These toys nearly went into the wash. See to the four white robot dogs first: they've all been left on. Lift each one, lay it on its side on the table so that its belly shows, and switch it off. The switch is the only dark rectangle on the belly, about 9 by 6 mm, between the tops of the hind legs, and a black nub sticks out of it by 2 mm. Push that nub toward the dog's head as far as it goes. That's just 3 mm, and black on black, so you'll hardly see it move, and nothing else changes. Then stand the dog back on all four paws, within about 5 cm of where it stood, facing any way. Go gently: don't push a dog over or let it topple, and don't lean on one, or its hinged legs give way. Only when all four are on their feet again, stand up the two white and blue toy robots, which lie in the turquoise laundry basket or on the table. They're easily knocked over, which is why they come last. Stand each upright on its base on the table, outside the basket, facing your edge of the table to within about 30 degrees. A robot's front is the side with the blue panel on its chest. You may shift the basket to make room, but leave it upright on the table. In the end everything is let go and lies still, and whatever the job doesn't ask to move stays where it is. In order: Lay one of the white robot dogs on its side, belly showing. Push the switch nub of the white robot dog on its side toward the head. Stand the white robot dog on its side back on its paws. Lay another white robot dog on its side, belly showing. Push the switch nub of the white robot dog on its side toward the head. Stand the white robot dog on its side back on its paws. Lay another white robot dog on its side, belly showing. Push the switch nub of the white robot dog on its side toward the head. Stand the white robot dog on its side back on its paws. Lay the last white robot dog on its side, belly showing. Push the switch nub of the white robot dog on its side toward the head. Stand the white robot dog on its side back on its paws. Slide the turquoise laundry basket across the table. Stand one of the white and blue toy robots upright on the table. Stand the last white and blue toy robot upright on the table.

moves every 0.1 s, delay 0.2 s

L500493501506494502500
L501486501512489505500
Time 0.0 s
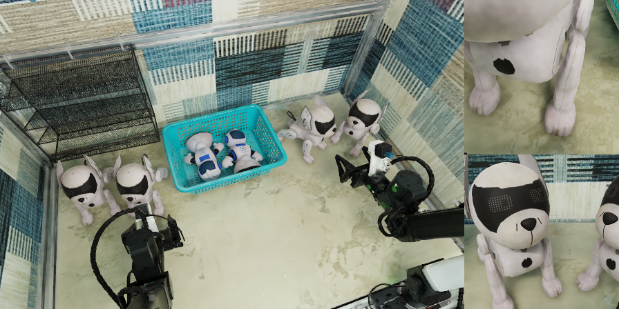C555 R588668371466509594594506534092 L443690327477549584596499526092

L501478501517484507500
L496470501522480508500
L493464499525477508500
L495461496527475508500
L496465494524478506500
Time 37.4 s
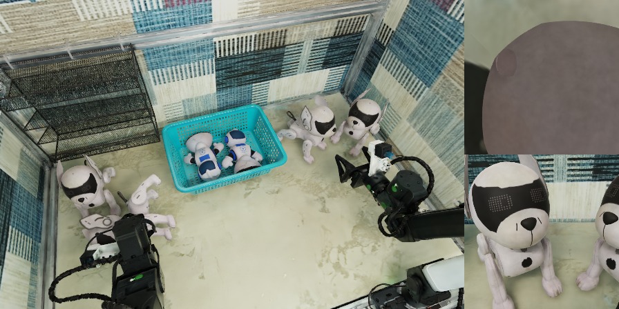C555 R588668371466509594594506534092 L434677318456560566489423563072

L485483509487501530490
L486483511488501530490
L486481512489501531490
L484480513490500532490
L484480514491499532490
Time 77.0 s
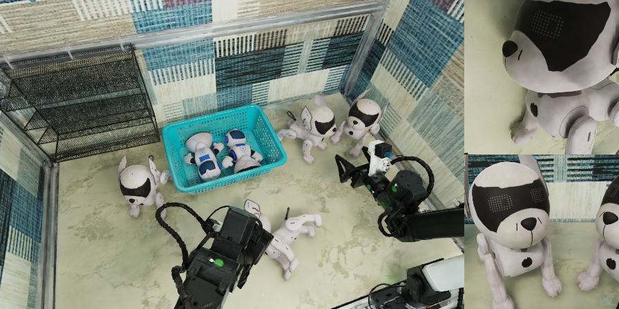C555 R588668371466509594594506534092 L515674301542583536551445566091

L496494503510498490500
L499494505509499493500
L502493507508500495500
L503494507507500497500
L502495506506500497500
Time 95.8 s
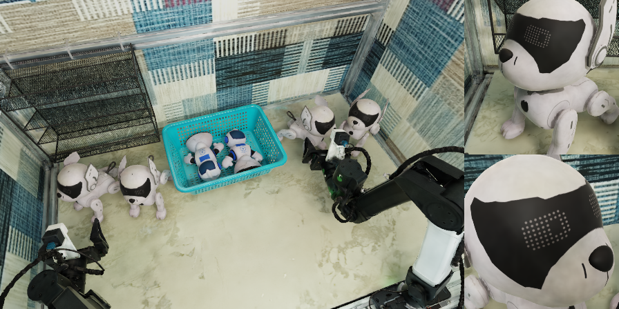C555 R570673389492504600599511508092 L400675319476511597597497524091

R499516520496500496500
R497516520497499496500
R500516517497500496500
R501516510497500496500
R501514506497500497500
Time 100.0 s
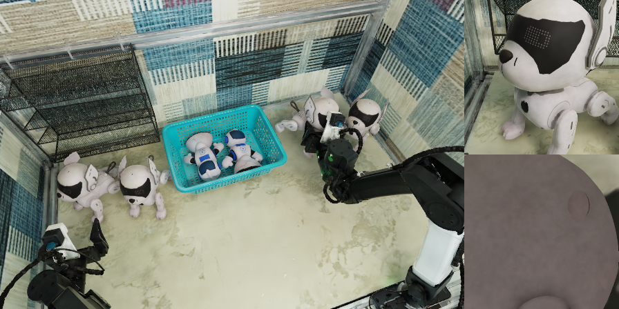C555 R567665396503505600599514497071 L400675319476510597597498524091

R529531456490527494490
R526530456491524492490
R522526457492521491490
R519524457493518490490
R517522467493514490490
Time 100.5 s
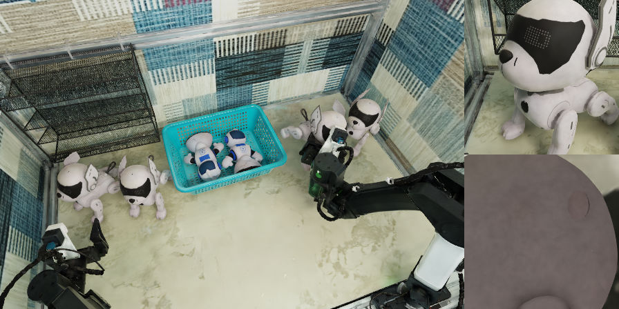C555 R569665381528508596594520471071 L400675319476510597597498524091

R515529476493510489490
R513534483493508488490
R510536485492506488490
R508538488492504488490
R508541490491503487490
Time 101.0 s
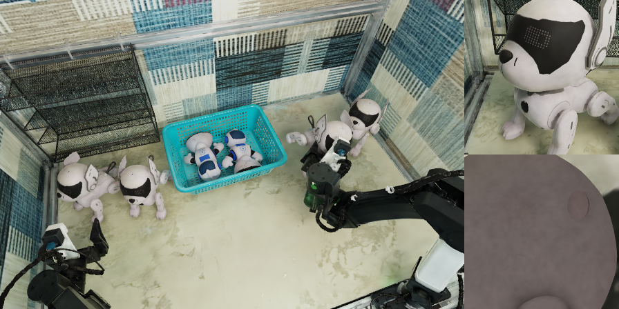C555 R570665373538507592590522462071 L400675319476510597597498524091

R509542491491503487490
R509542491490503486490
R509541491490503487490
R509540491490503487490
R509538491491503487490
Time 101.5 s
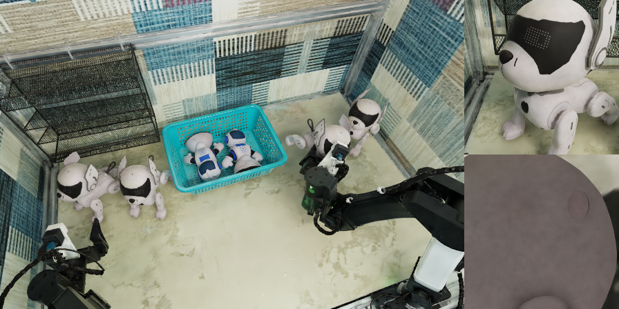C555 R570668372538507592589523461071 L400675319476510597597498524091

R509536490491503487490
R509534490491503487490
R510532490491503486490
R510532490490503486490
R509532490490503486490
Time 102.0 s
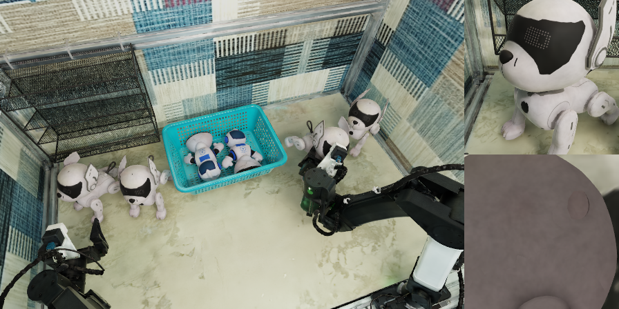C555 R570670372538507592589524461071 L400675319476510597597498524091

R508529491491502487490
R506520494493501490490
R504511497495501493490
R502504499497501496490
R502502499498501497490
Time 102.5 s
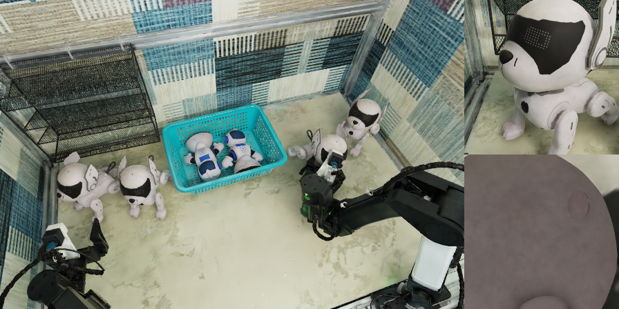C555 R572677370540509591590513459071 L400675319476510597597498524091

R501502500
hold
hold
hold
hold
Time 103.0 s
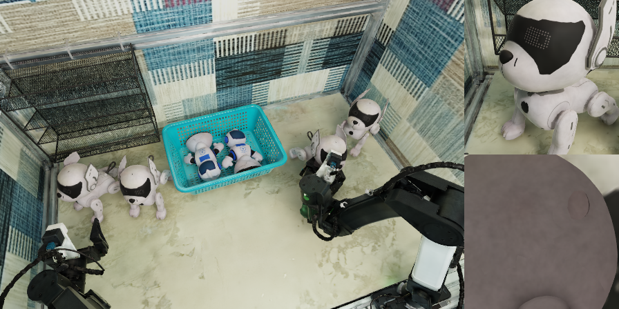C555 R572677370541509591590510458071 L400675319476510597597498524091

R500501500499500500514
R500501500499500500508
R500501499500499500520
R499498500500499500511
R495495496502490500507
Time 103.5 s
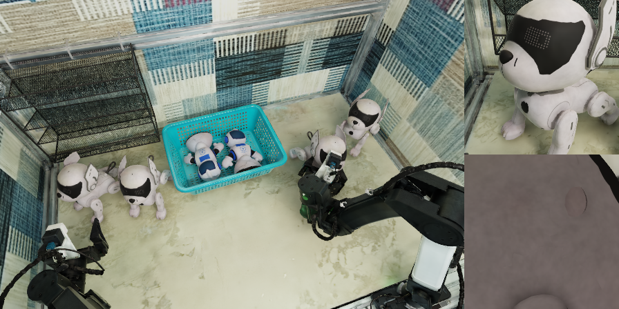C555 R573678370542510590590509457082 L400675319476510597597498524091

R491493492503482499500
R488492488503474499500
R482487488504470499500
R481484489504468500500
R480484490504467500500
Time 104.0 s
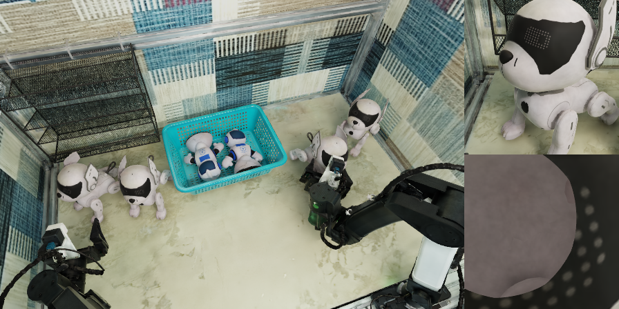C555 R573679366530510595595506469091 L400675319476510597597498524091

R482484492505467500500
R484485494505467500500
R488487496505466499500
R487487495506465499500
R486486495507464500500
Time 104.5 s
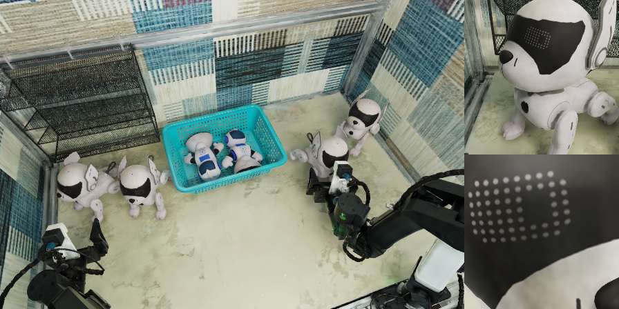C555 R572679363497511599600502502091 L400675319476510597597498524091

R484485493507463500500
R484483493508463500500
R484483492508464500500
R484484492508464499500
R484486491508463499500
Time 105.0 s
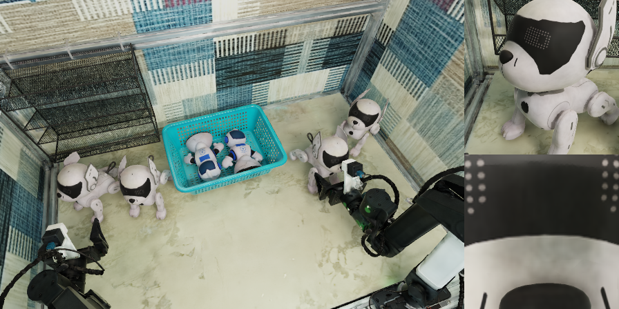C555 R574680364465514593594501535091 L400675319476510597597498524091

R483487493509463499500
R481488496509463499500
R478493501508464498500
R478499502506465497500
R477502501505467497500
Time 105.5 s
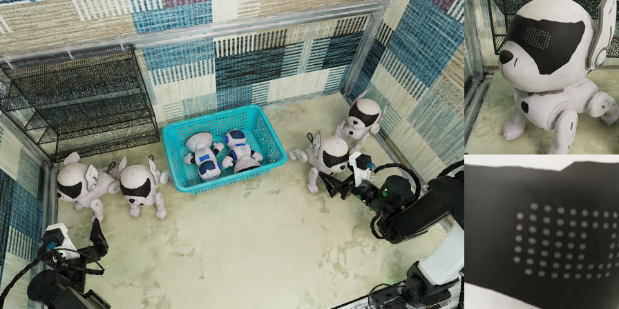C555 R574677368438509578578499563091 L400675319476510597597498524091

R478504499503469498500
R483506494502476498500
R489505492501484499500
R494505491501490499500
R495505493501493499500
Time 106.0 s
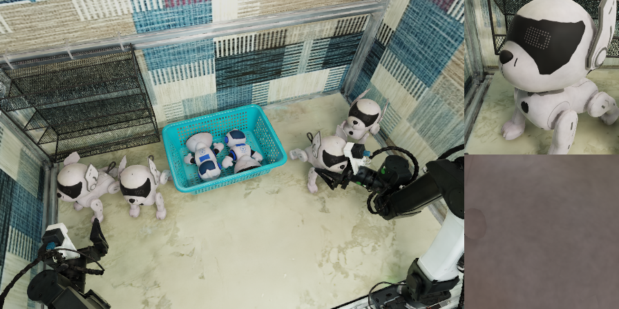C555 R569676372418507556556496583091 L400675319476510597597498524091

R496505495501495499495
R497504496502495499495
R497503497502496499480
R498502498501498500483
R498500498501498500460
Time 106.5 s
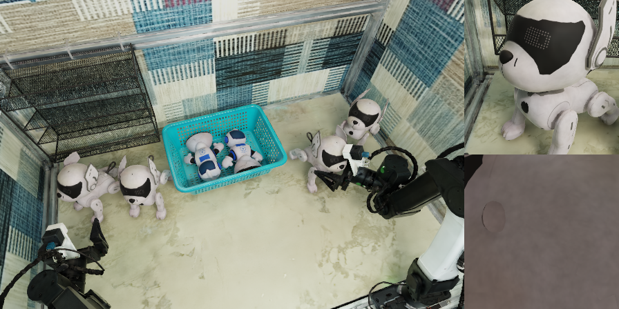C555 R567677371415508551551496586083 L400675319476510597597498524091

R498499499500499501460
R500491499500500500460
R501483498499500500460
R501476498500500501490
R501469498
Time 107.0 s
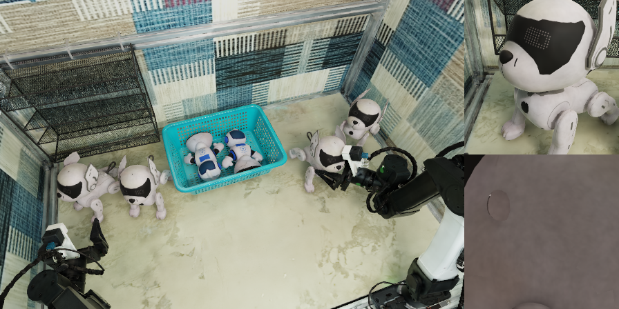C555 R567678370414508550550494587073 L400675319476510597597498524091

R501472500503500501490
R501473501505500501490
R501476502507500502490
R501477503508500502490
R501476503509500502490
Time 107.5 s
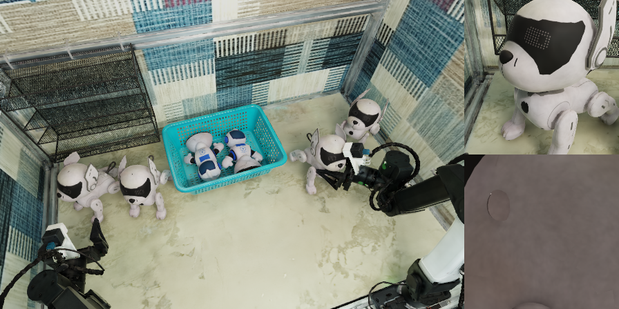C555 R567676369414512549549500587073 L400675319476510597597498524091

R501475504509500502490
R500476504509501502490
R500479503508501502490
R500486503506501501490
R500493502503500501490
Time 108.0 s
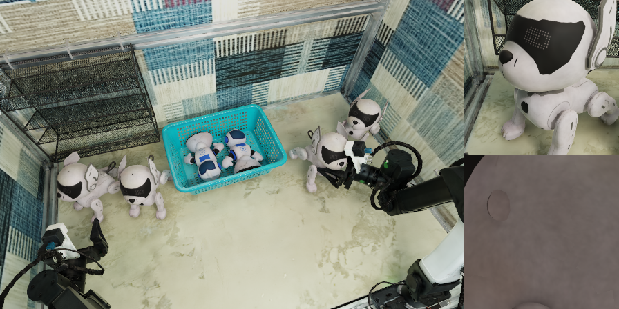C555 R567673369413510549549498587073 L400675319476510597597498524091

R500496502
R500498501
hold
hold
hold
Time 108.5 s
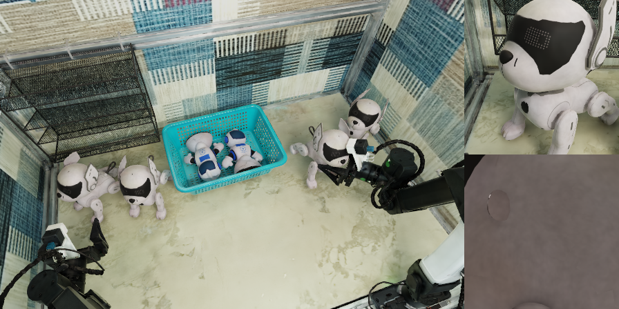C555 R567670370413507549549495587072 L400675319476510597597498524091

R500502500
R500502500
R500502500
R500502500
R500502500
R500502500
R500501496504501492490
R500500492508502485490
R501499488511503479490
R502502486513504475490
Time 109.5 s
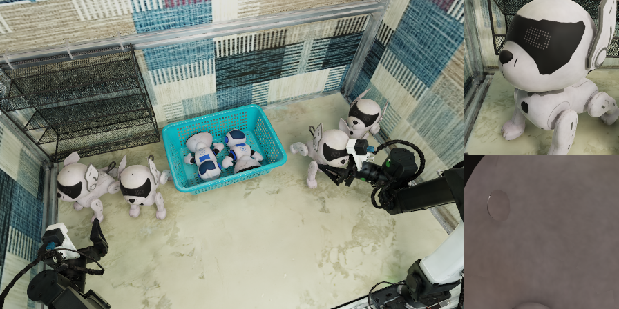C555 R567669370414508550549492587072 L400675319476510597597498524091

R501512484510503472490
R502522484508503471490
R503525485507503470490
R504522486508503470490
R505520487509502469490
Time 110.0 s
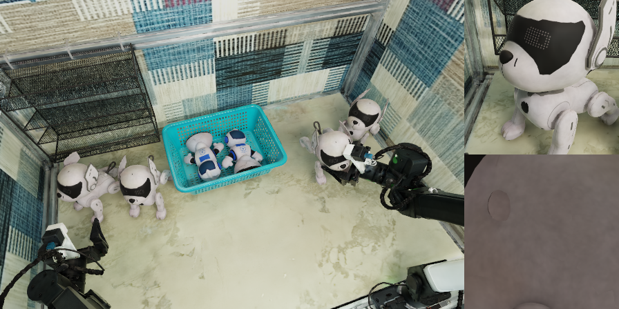C555 R568663365419519555546462580072 L400675319476510597597498524091

R506516489510501469490
R506515492510501469490
R506514494510500469490
R507515495509499469490
R508516496509499469490
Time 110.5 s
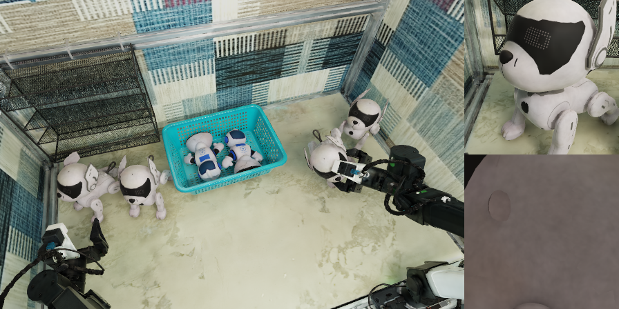C555 R568667361429538560529438573072 L400675319476510597597498524091

R509516497509499469490
R509516497509498468490
R510515499510498468490
R511515499510498469490
R511516500510498469490
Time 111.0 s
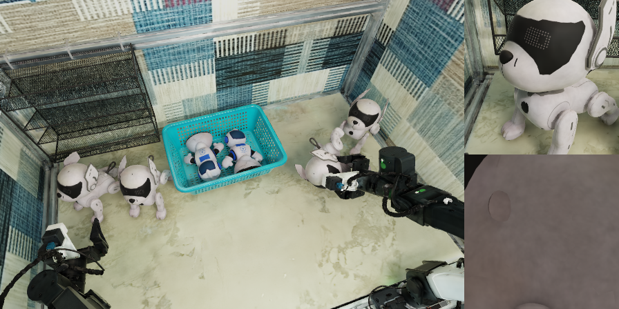C555 R570672359444554563503425567072 L400675319476510597597498524091

R512518500509499468490
R509520501509499469490
R507522502507498470490
R506525502504499478490
R506523502503500485490
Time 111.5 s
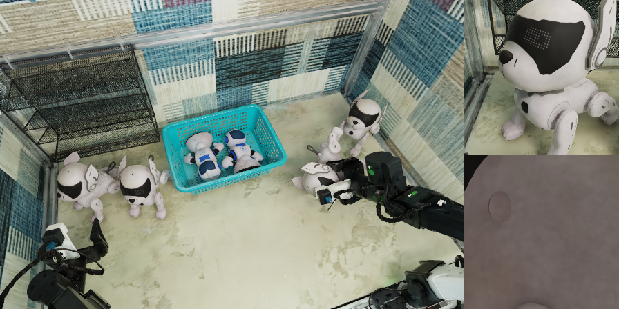C555 R571678358461563567474422557072 L400675319476510597597498524091

R505519502502501491490
R503516500502500494490
R503517498501500495490
R503517497501500495490
R502518497500500495490
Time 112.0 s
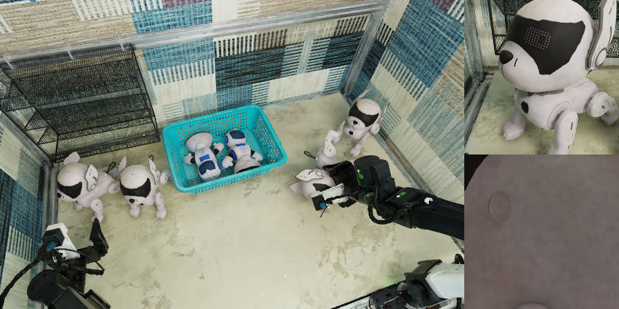C555 R571683359468566568463425555072 L400675319476510597597498524091

R502518496500500495490
R502517496500500496490
R503514496500500496490
R503512497500500496490
R503510497500500496490
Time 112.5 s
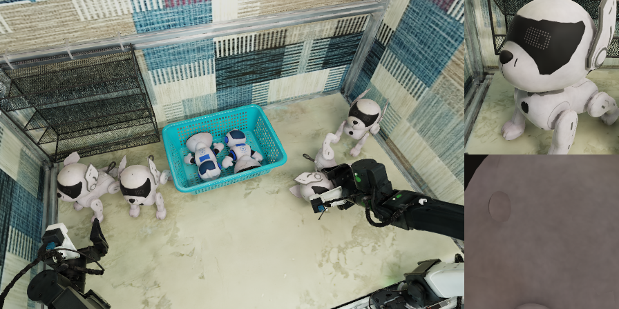C555 R571687358468566568462425555072 L400675319476510597597498524091

R503510497500500496490
R503511496499500496490
R504511496499500496490
R503510496499500496490
R502506497
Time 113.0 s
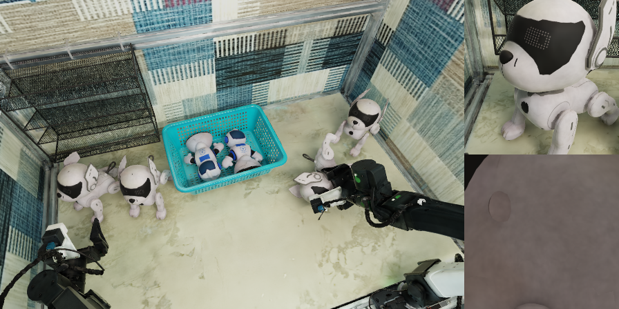C555 R571687358468566568462425554072 L400675319476510597597498524091

R501502499
hold
hold
hold
hold
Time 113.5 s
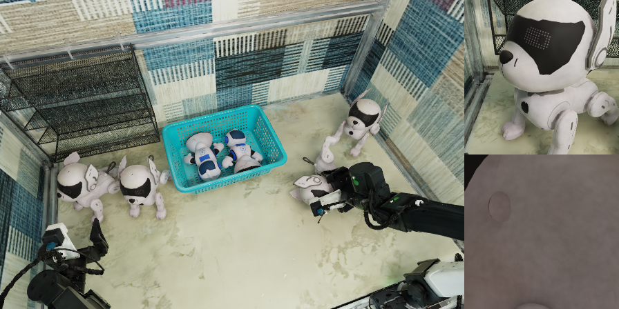C555 R572689358470567568460427555072 L400675319476510597597498524091

R500500500500500500514
R500499500500500500508
R500499500500500500512
R502502497
R504501489497500499500
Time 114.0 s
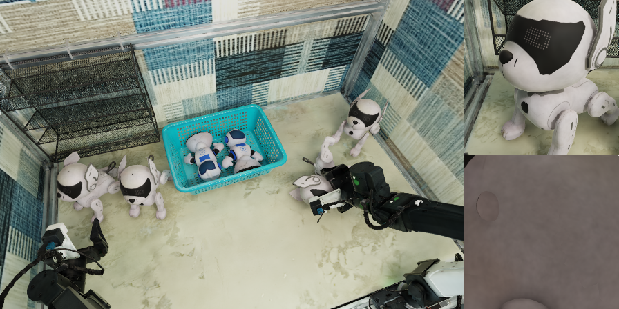C555 R572688358470566569460425553082 L400675319476510597597498524091

R507499482496499499500
R513493471494500498500
R519492461492500496500
R517501466491500495500
R519506463487501495500
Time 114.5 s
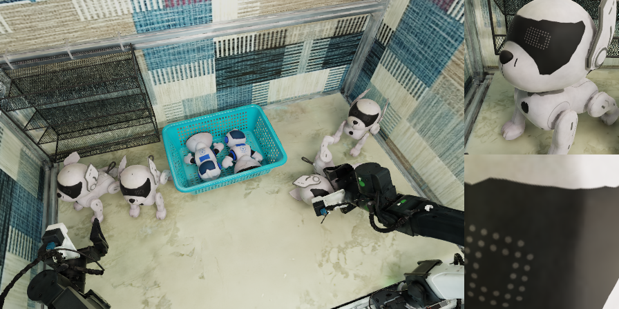C555 R572683356468562571462423551084 L400675319476510597597498524091

R521510460484502494500
R519506465479505495500
R514501475474508497500
R511501490469511497500
R510505495466513497500
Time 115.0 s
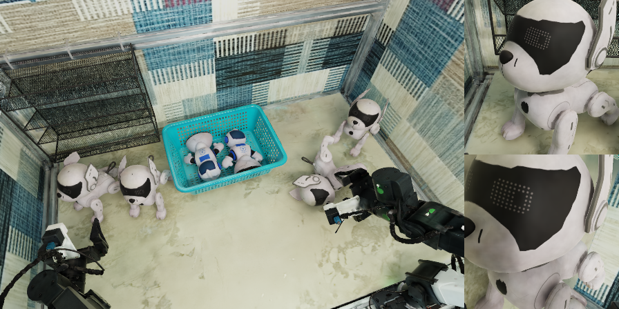C555 R576675347468565569463425554084 L400675319476510597597498524091

R512510497464514497500
R512512496463514497500
R512511495463514498500
R512510493463515498500
R512509490463515499500
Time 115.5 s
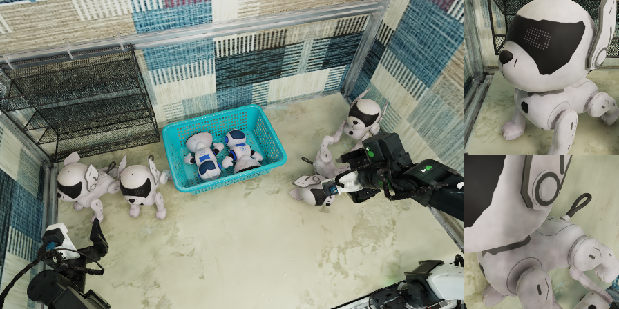C555 R576669355477582552473443578084 L400675319476510597597498524091

R512508489463515499500
R512508489463515500500
R511507487465514500500
R510509482469511500500
R509509478472510499500
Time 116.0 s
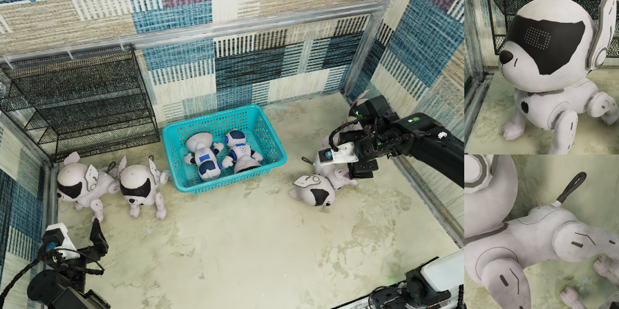C555 R578666364483594531490467594084 L400675319476510597597498524091

R509509477474509499500
R508508480476508500500
R509509481477508500500
R508509481477507500500
R507509479479506499500
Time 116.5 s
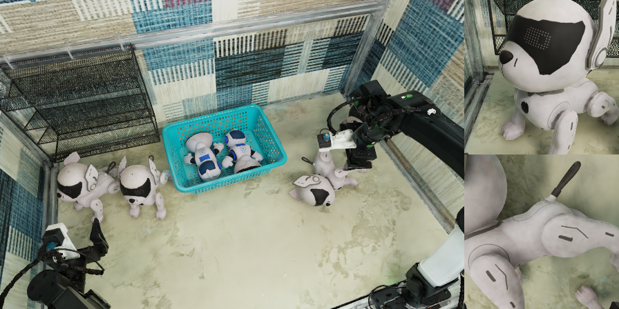C555 R579666368484597518500482598084 L400675319476510597597498524091

R506508479480505500500
R507508479480505500500
R507507479478528501500
R506508478475550502500
R506509475473568502500
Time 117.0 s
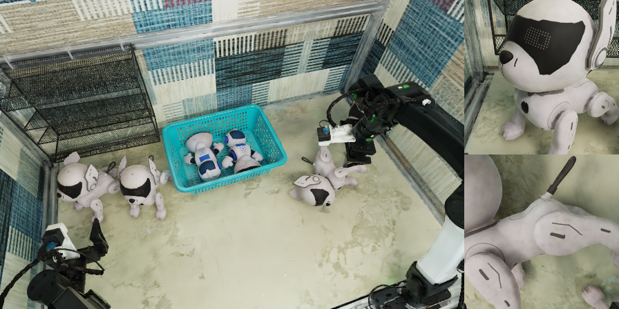C555 R579666370484598511507490599084 L400675319476510597597498524091

R505508476472577503500
R505508477472582503500
R505508478472584503500
R505507478473585503500
R505507479473586503500
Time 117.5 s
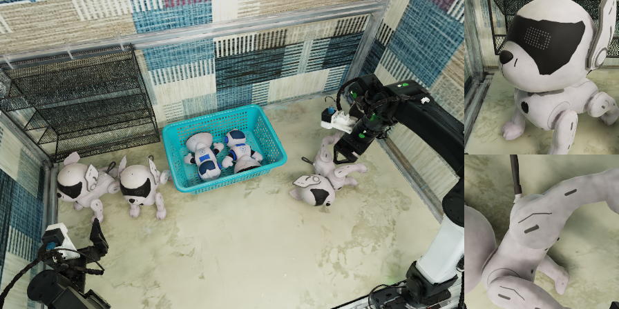C555 R580666370485598509575506566084 L400675319476510597597498524091

R505507479473586503500
R505507479473587503500
R505507479473587503500
R505507479473587502500
R505507479473586502500
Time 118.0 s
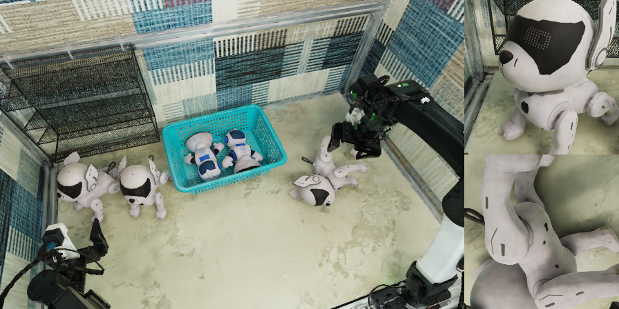C555 R581667368485599507594517471084 L400675319476510597597498524091

R506507479473586502500
R506507479477563501500
R506507479480540500500
R506507480484521499500
R506507480485511499500
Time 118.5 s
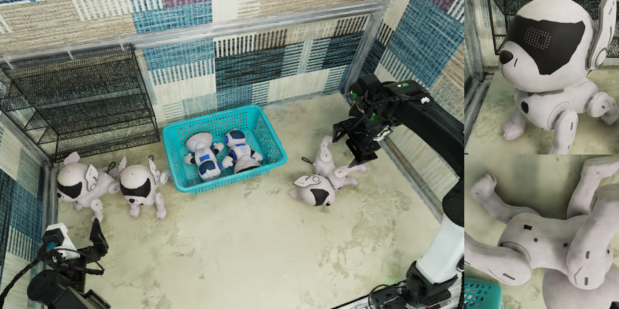C555 R580667367483598506533512406084 L400675319476510597597498524091

R507507480486507498500
R507508480487504498500
R507507481488503498500
R506505483490501498500
R505503485492500498500
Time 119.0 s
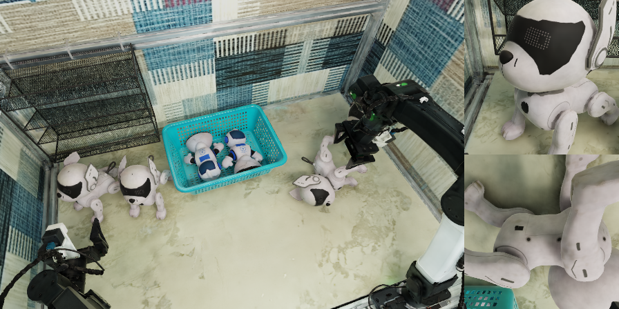C555 R580667366483598503520506402084 L400675319476510597597498524091

R504501489495499499500
R502500494
R501499497
hold
hold
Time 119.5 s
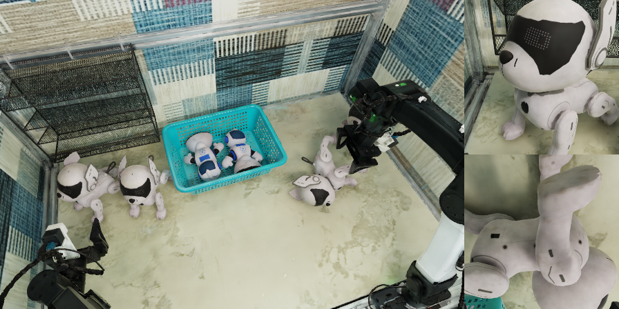C555 R581668363484599496518499402084 L400675319476510597597498524091

hold
hold
R503512505502498500507
R507524510503496500507
R509536511502496500500
R509540513503495500500
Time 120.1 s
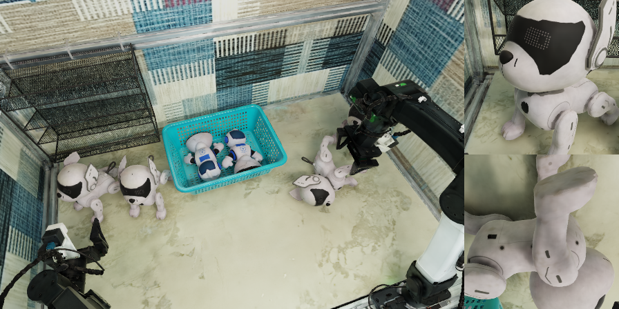C555 R582669362484599495520498402089 L400675319476510597597498524091

R506540511502496500500
R505540508502496500500
R504534506
R504529505501498500500
R501519505
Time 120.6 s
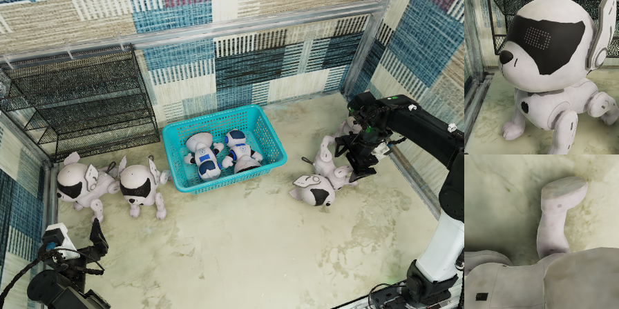C555 R585682364485599494523498403091 L400675319476510597597498524091

R499513504
R498510501
R498509499
R496509498
R495509497
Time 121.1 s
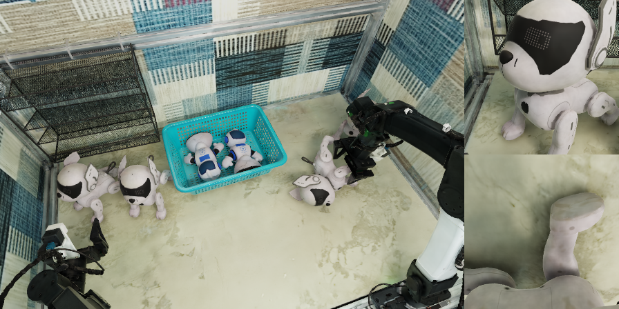C555 R586686365484599496524500403091 L400675319476510597597498524091

R493509496499501499500
R492509495
R490509493499504499500
R489508492499507500500
R490507492499509500500
R490504492500511500500
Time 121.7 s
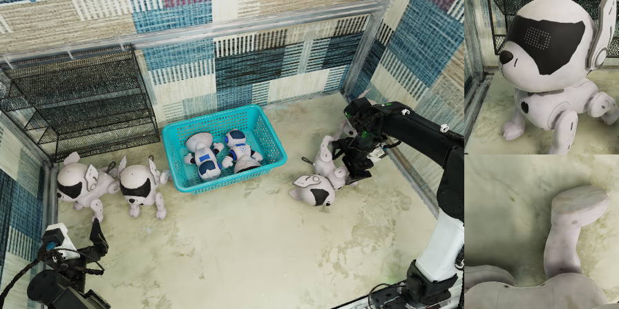C555 R584687365484599496523499403091 L400675319476510597597498524091

R491501494501508500500
R491499493501508500500
R491497493502508501500
R492496493502507501500
R493496494502505501500
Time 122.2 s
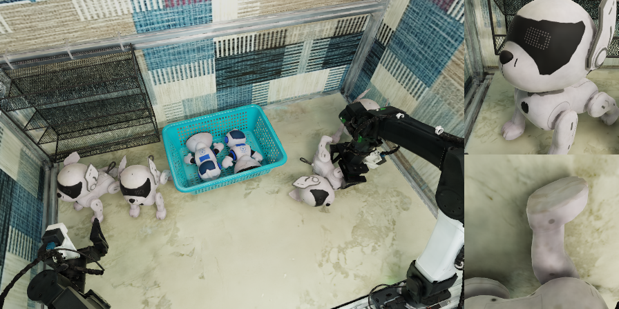C555 R582690363485599495513497401091 L400675319476510597597498524091

R493496495502504501491
R494496495502503501491
R494496495502502501484
R494496496502501501486
R494496496502501500482
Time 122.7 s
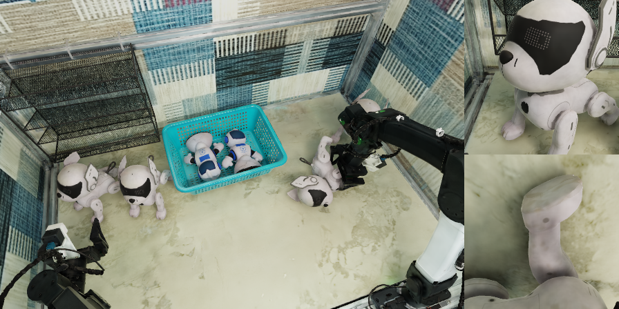C555 R581690362485599495508497400089 L400675319476510597597498524091

R494496496502501500483
R494496497502501501483
R496496498
R498496500
R499496501
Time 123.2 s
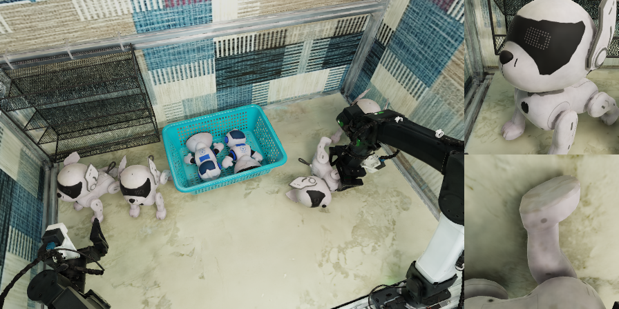C555 R580690361485599496508497400087 L400675319476510597597498524091

R499497501
R500497501
R500497502
R500497502
R500498502
